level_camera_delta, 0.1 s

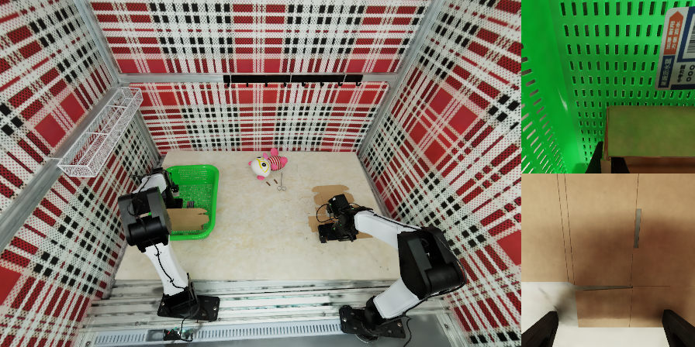R 314 839 386, -1 99 16, 100 0 9, 86. L -357 819 462, -4 100 -3, 100 4 7, 4. Camera 855, 1 75 66, 100 -2 0

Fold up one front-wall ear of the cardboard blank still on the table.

R503507502500500499500 L498502501501501500496
